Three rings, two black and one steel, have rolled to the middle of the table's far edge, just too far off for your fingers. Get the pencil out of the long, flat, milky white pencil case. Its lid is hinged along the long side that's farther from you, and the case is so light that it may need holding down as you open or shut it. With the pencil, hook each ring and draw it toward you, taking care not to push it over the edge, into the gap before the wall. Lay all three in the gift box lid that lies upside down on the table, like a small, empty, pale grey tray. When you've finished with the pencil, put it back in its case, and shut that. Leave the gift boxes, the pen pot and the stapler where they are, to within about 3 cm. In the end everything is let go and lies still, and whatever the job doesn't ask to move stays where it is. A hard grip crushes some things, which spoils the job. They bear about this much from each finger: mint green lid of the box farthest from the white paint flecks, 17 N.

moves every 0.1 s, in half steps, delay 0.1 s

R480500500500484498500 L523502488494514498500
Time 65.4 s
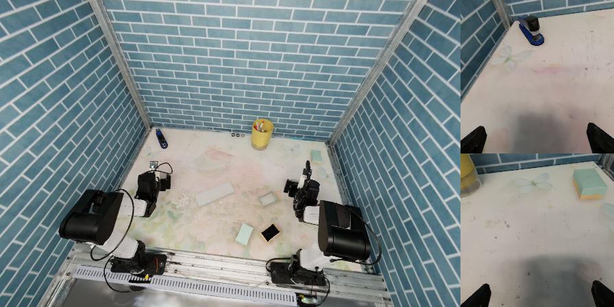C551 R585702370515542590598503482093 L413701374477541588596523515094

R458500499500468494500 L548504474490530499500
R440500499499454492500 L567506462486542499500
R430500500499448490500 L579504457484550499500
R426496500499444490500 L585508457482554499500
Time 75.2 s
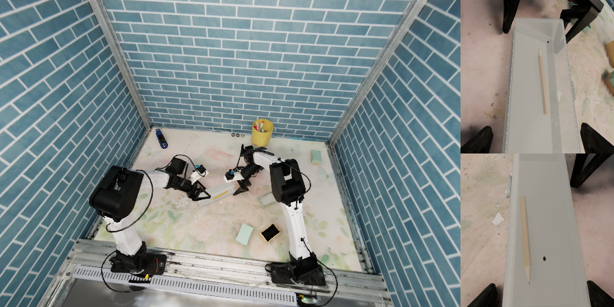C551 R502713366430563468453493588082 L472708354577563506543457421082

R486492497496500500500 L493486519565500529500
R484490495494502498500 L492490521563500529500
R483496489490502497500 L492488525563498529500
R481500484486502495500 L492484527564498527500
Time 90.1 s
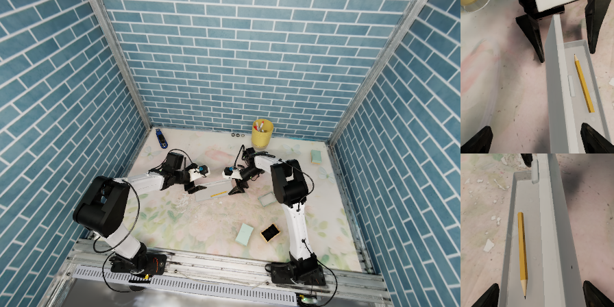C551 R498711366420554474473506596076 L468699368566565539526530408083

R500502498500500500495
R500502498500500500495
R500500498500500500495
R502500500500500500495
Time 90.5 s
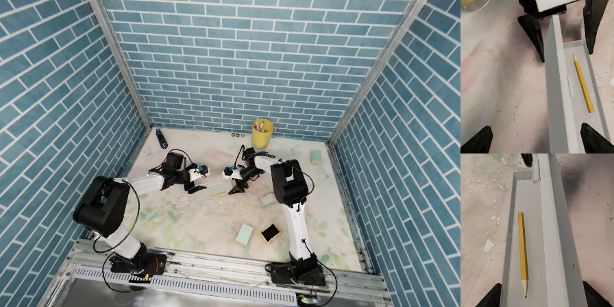C551 R498711366420554474473506596071 L468699368566565539526530408083

R502500500500500500495
R500500500498500500509 L495496512
L490494525
R500502500496500498500 L489490533498500500500
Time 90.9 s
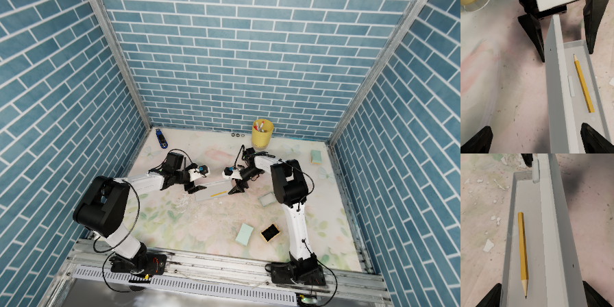C551 R498711366420554474473506596071 L468699368565565539526529408083

R500502500494500498500 L491488535496502498500
R500502500492500497500 L492490531494502498500
R500504498490500497500 L491492535494502498500
R500510494490500497500 L490496527
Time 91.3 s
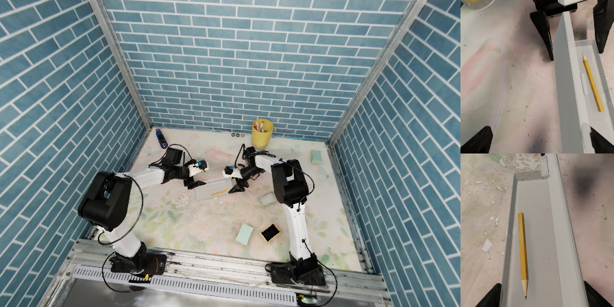C551 R499710368420554475474505596071 L467698373566565537527526407083

R499518490490498497500 L490500523
R499520488490498497500 L490502521496500502500
R499520490490498499500 L490502525
R499518490492498499500 L490500521
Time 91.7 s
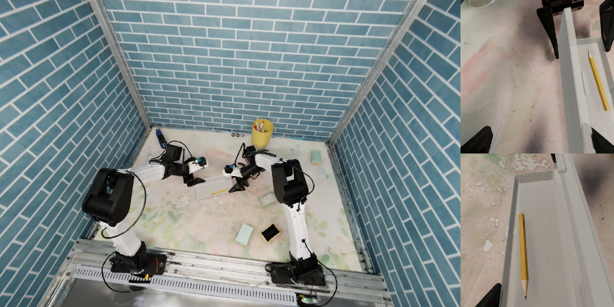C551 R499710368420554475474507596071 L466698376567566535527523406083

R499514492494498498500 L495496508
R500508494 L498494498
R500506498 L499494492
R500504500 L499494492
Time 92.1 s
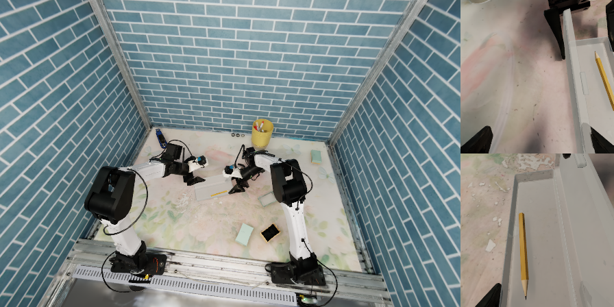C551 R499711367420553472474510596072 L466699377566567535527522406083

R500504502 L499494492
R500504504 L500492494
R500504504 L500490496
R500502504 L500490498
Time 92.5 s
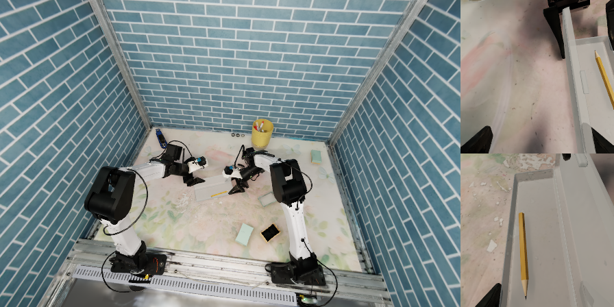C551 R499711366420553471473511596071 L466700377566567534527522406083

R500502504 L500488500
R500502504 L500492500
R500502504
R500502504
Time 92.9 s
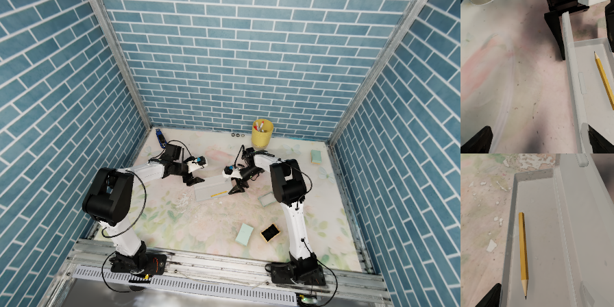C551 R499711366420553471473511596071 L465698376566566536527523407083

R500502504
R502502504
hold
hold
hold
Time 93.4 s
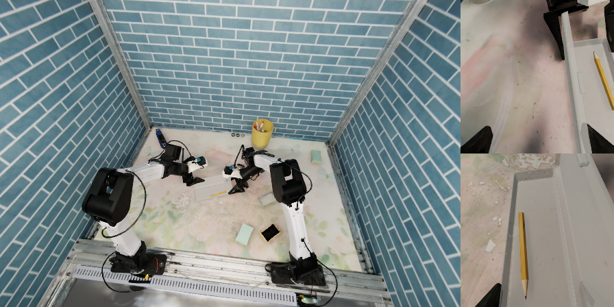C551 R498712367420554472473510596072 L465698376566566536527523407083

R502502502500500500519
R502500500500500500519
R500498500498500502511
hold
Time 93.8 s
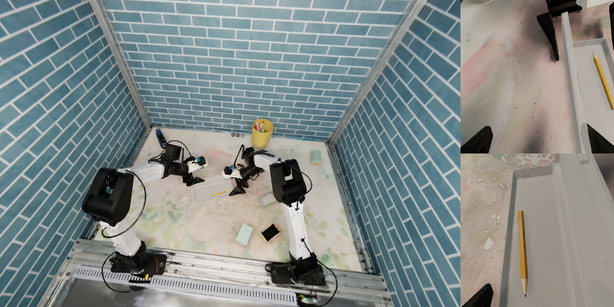C551 R499712367421555472473510596090 L465698376566566536527523407083

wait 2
R518484505494518504500 L503476488491496513500
R539472511493534507500 L506450473484492527500
R551460516491546507500 L517444462481490534483
R564448527490554505500 L521452456481488536483
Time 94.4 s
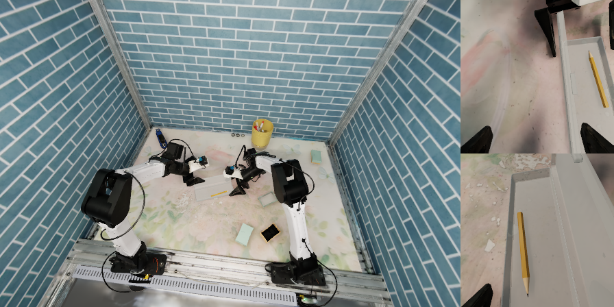C551 R501712366418552476480512597090 L467694375561571534526523406079

R554436546495556506494 L519496442473484540472
R541426557499556508494 L517530434468482545480
R527420566501556510487 L521548434466478549476
R522420572501556510490 L523558438468476551486
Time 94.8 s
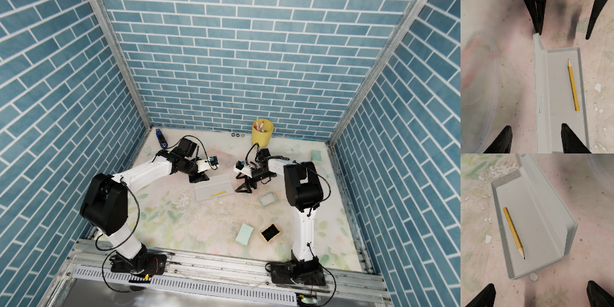C551 R510707370414551495507521597082 L474689366547583530524521405043

R522422574499556510486 L518580446466474555485
R524422578499558508491 L508594451466474557492
R519436559503542508495 L494572470475478544500
R519432559503544508491 L486574479477478544500
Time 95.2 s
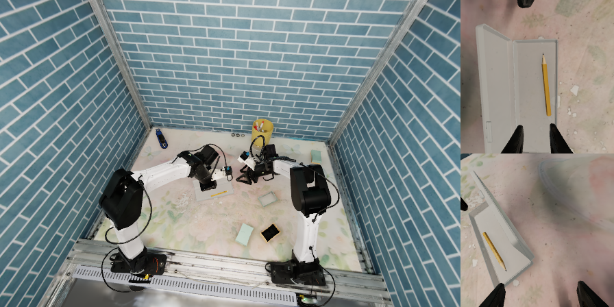C551 R512701378414550513529526592067 L481696358528594522526514404026

R523430562503546508491 L487576483477478544500
R520436551506538505495 L491562491483482536500
R523428556508542505490 L489546485486488525500
R525424562506546505491 L481520486491492517500
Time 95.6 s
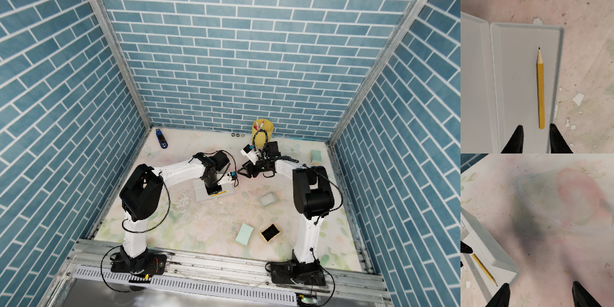C551 R515696386418550529548531582055 L483706356508599514531511406026

R522432550508538505495 L486508495495494510500
R522428552508538505491 L490506497495496508500
R522424552510538505491 L492506497495496508500
R522420554512538505495 L492508497495496506500
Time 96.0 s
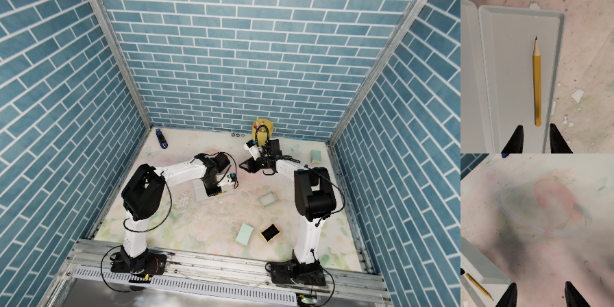C551 R517694391425552540562536570042 L481706356505599513533511406026

R516420547516528505500 L494512496496498506500
R514416547518524505490 L494512495
R512414545520522504491 L498506498
R512416543520520504495
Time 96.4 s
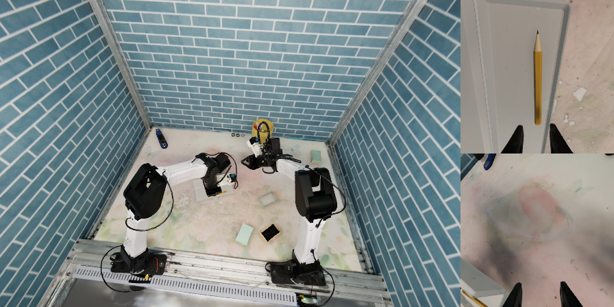C551 R520693395430554547570538560035 L481707355502599511534510406026

R509418539520520504500
R509418537520518504500
R509416537522518504500
R509414537522518504500
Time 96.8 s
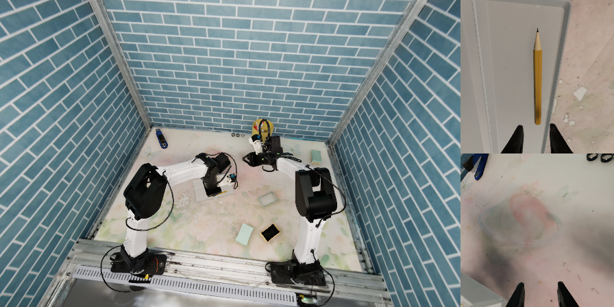C551 R521691399435555553576539552031 L480708355502599511534510406026

R507416534524514504500
R504418530524510504500
R500420524526506504500
R500422522526504504500
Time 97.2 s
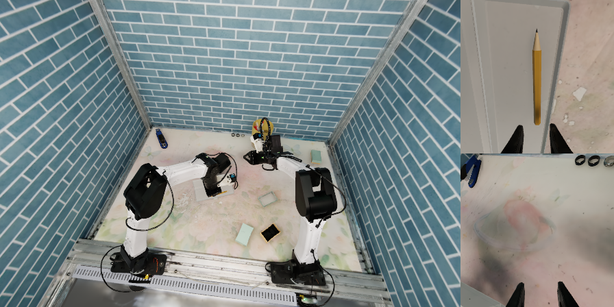C551 R523690400438555556579540547031 L480708355502599511533510406026

R498422522526502504500
R498424520526502502500
R497430518524500502500
R497450514518500503500
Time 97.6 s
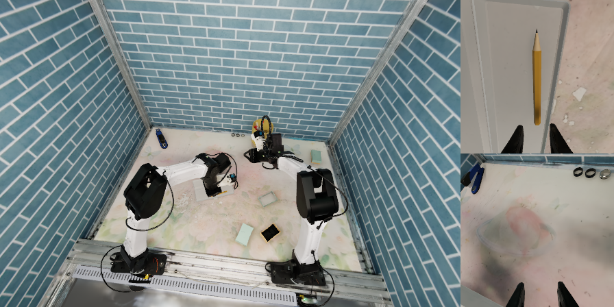C551 R523686401439553559579538548031 L481708355502599511533510406026

R497478508508500501500
R498504502
R500512498
R500512498
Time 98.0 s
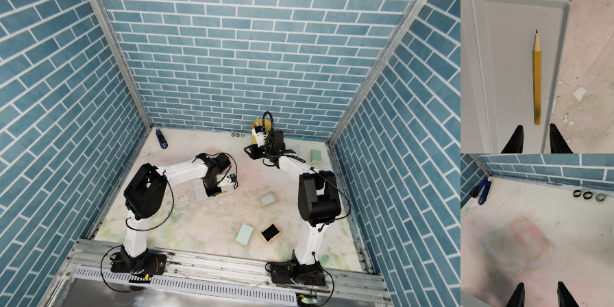C551 R523679403438546564579535551031 L481708355502599511533510406026

R498512498
R498512498
R500512498
R500512498
R500510498
R500510498
R500510498
R500510498 L498504502500502500489
R500510498 L498506506500502500489
R500508500 L498516504500502500494
R500506500 L498520504
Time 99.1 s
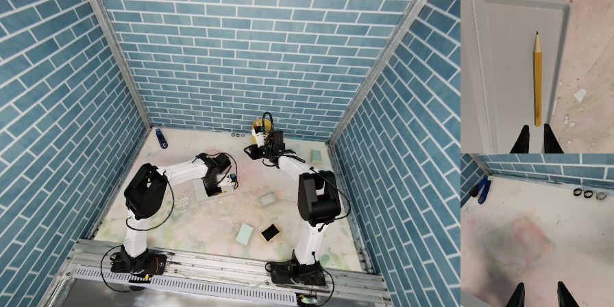C551 R523679403438547563579535551031 L481708355502599511533510406015

L498522502
L494524498
L492528497
L489530493
